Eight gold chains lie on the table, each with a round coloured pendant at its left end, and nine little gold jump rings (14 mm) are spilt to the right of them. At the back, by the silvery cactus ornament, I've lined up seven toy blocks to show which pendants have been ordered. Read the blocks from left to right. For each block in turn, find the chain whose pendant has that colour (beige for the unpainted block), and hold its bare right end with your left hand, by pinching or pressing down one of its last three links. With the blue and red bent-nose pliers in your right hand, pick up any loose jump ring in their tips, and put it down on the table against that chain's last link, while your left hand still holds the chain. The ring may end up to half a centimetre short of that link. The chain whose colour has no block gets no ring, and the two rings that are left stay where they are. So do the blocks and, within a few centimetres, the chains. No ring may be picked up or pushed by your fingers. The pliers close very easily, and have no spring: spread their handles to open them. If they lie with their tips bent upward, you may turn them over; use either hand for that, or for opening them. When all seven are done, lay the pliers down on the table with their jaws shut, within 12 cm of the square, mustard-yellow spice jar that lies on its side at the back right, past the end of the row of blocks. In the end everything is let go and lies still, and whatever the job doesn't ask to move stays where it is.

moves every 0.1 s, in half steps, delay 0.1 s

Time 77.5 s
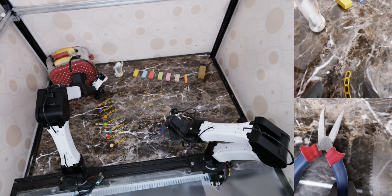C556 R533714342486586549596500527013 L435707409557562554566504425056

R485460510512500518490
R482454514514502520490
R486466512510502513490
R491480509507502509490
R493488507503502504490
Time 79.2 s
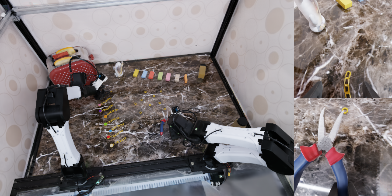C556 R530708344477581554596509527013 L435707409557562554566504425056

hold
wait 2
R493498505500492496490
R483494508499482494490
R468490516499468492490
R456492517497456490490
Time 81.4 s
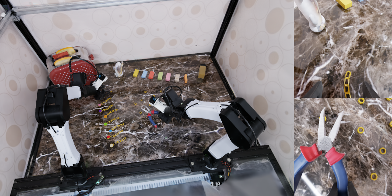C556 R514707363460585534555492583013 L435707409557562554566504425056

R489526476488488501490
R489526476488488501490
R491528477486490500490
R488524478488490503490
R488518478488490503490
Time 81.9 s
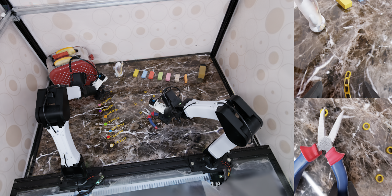C556 R514711362462587531553493584013 L435707409557562554566504425056

R486512480489490505490
R486510480491490505490
R488512480489490505490
R488514478489490505490
R490512481492490503490
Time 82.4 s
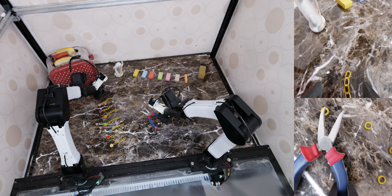C556 R514711362461587530552494585013 L435707409557562554566504425056

R494508485494492503490
R495504489496496502490
R499504492
R502504496
R504504498
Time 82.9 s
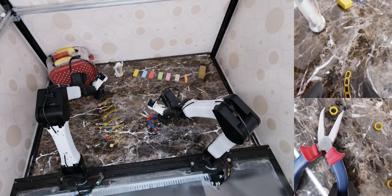C556 R512712360458587526549498587013 L435707409557562554566504425056

R504504498
R502504496
R502502498
R504502498
R504502498
R502502498
R502502498
R504502498
R504504498 L504506498498500500484
R504506497 L508514497498500500484
R504508497498500498520 L509522495496500500481
R504510497498500498520 L507532493494502499489
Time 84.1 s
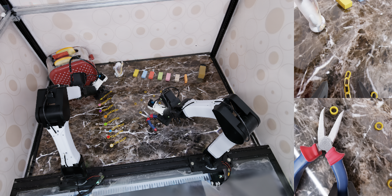C556 R512712360458587525549498587014 L435707409557562554566505425038

R496482500505504505524 L505538491490500499494
R486456500513506512508 L503544488488500499500
R473446491515516522519 L503540488490500499500
R460442479517526528515 L503534490492500499500
R461464473511530526540 L503528490492500499500
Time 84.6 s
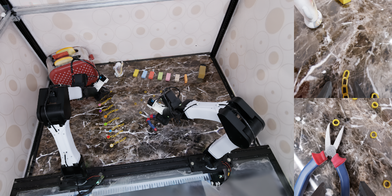C556 R509707360453583531552497586050 L436711409557563552566503425030

R468478478506534521539 L503524492494500499500
R487500494501528510523 L503522492
R502514504500522502500 L503520492
R511526507497516496500 L503520492494500499487
R514538502495510491500 L505522493494500499487
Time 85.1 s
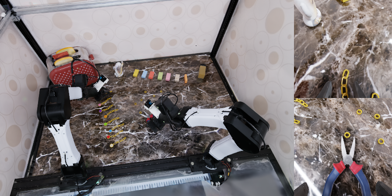C556 R503704355450578538561501579092 L436712409557564552566502425028

R514540498493506489500 L503520492496500500493
R514534498495504489500 L503512494
R514528498497504492500 L502504498
R512526497497504492500 L502504496
R512522499499504492500 L502504496
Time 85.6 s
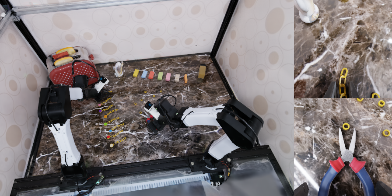C556 R504710355454581535562502578092 L436714408557564551566501425018

R514524500497504492500 L500504498498500500494
R514524500497502492500 L500504498498500500494
R514520500497502492500 L498504498
R512516499499502494500 L498502498
R510510499 L498504498
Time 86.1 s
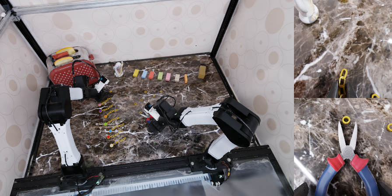C556 R505712354456583534563501578092 L436714408557564551566501425013

R508508499 L498504498
R508508499 L498504498
R508510499
R510510499 L498502498
R508508499 L500502498
R506506499
R504502500
hold
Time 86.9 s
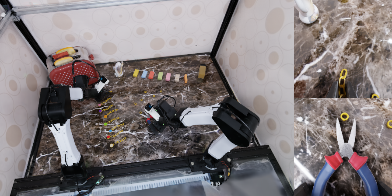C556 R506713354458584534563500578092 L436714408557564551566501425013

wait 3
R502498504
R505494509502500502500
R503488508502500502489 L500502498498500500494
R499484508503498504489 L500502498498500500494
R496482503503498504486
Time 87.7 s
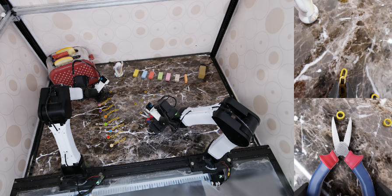C556 R507714355458584535564500577085 L436714408558564551566501425009

R494478503503498506491 L500500500
R493478505505498507487 L498500500
R493476505505498507492
R493476505505498507470
R493476505505498507473
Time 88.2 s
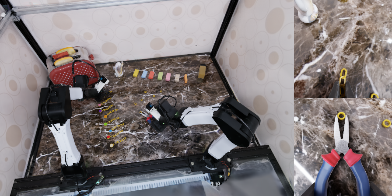C556 R507713355458584535564500577065 L436714408558564551566500425009

R493476505505498507460
R493476505505498507460
R491470505505498509460
R491464507507498511490
R489458509509498511490
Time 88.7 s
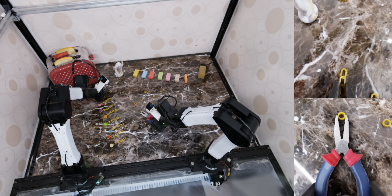C556 R507713355458584535564500577065 L436714408558564551566500425009

R487454510510498513490
R484456512510498513490
R484462512509498511490
R485468510509498511490
R487468510509498511490
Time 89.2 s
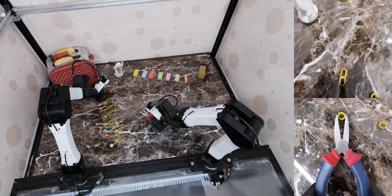C556 R507711355457583536564500577065 L436714408558564551566500425009

R485468510509498511490
R484466512509498511490
R484468512509498509490
R487476510507498509490
R489484511505500507490
R489488509
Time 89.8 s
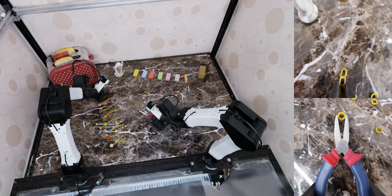C556 R507709355455581538564499577065 L436714408558564551566500425009

R491492505
R494494503
R494494503
R496496502
R496496502
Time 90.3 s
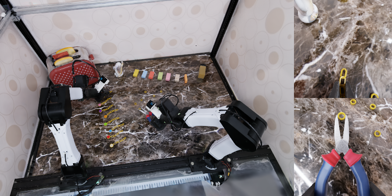C556 R506708356454580539564499577065 L436714408558564551566500425009

R496498502
R498498500
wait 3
R482496516498500498490
R462490532 L502498500
R444488550
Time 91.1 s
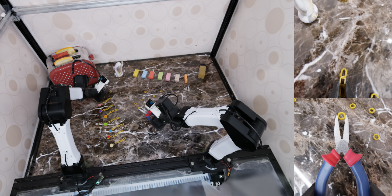C556 R504706358453579540564499577065 L436714408558564551566500425009

R441496551495500493490
R448508544491500491490
R451516540489500489490
R451520540489500489490
R453524541489500489490
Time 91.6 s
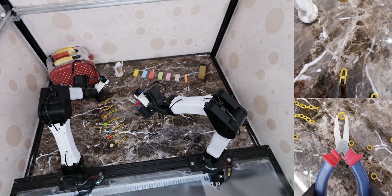C556 R489700371451577541564499577065 L436714408558564551566500425009

R451528542489500489490
R451532542489502489490
R453536541489502489490
R453544541489502489490
R453550541490502487490
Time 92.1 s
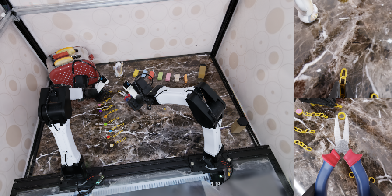C556 R475699382452578540564499577065 L436714408558564551566500425009

R457552539490502487490
R477548523489502489490
R486548516489502489490
R489548511489502489490
R484548514491502489490
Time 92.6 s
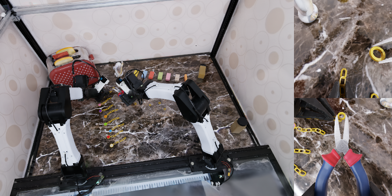C556 R465702391453579540564500577065 L436714408558564551566500425009

R489548511491502489490
R500552504489502489490
R506554499489502489490
R511556495490502487490
R511558491490502487490
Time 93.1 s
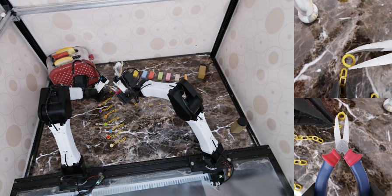C556 R462705394453579539564500577065 L436714408558564551566500425009

R509556493490502487490
R511554495489502489490
R511548495491502489490
R513542493491502491490
R511538491493502491490
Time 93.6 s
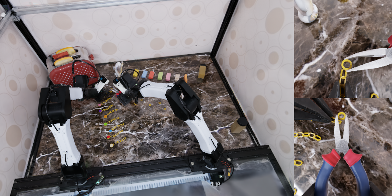C556 R461708394455581537564500577065 L436714408558564551566500425009

R511536491493502491490
R511536491493502491490
R513536493493502491490
R511534493493502491490
R509524495495502493490
R504510497
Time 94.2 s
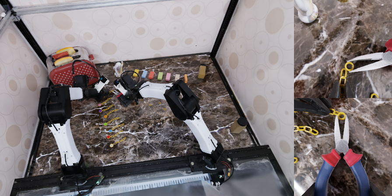C556 R462712393458584535564500577065 L436714408558564551566500425009

R502498500
hold
R502498500500500500514
R500498500500500500513
R500500500500500500512
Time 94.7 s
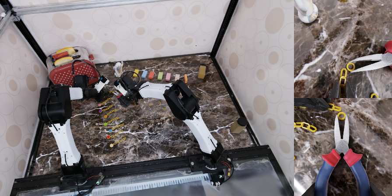C556 R463713393458584535564500577071 L436714408558564551566500425009

hold
R504504497
R504504497
R502480500504500502500
R500454502505500507500
R498430504509500511500
R493406505512500514500
R494410503512500514490
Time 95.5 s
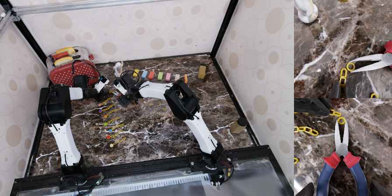C556 R462710394457583536564500577077 L436714408558564551566500425009

R494428503511500511490
R498454504507500507460
R500472502503500504460
R504498500500500500460
R504518497498500496478
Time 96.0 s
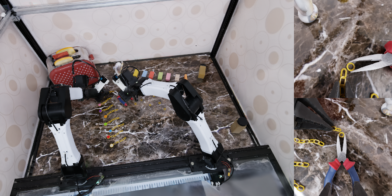C556 R461702395453579539564500577026 L436714408558564551566500425009

R505532495497500494489
R504532497497500494500
R508544497495500493500
R509550495493500491500
R509552495493500491500
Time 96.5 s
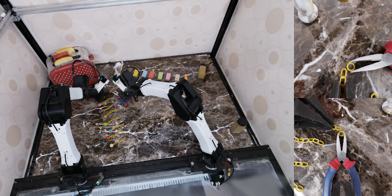C556 R461703395454580539564500577008 L436714408558564551566500425008

R507550493493500491500
R507546495493500491500
R507538495495500493500
R507536495495500493500
R507534495495500493500
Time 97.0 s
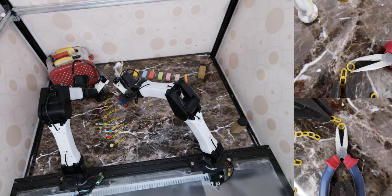C556 R462708394456582537564500577008 L436714408558564551566500425008

R507536495495500493500
R507534495495500493500
R507528495497500496500
R504522497
R504522497
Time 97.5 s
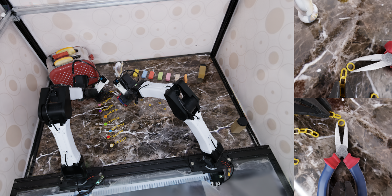C556 R462710394457583536564500577008 L436714408558564551566500425008

R504522497
R504522497
R504520497
R504518497
R504512497
R504506497
R502504498
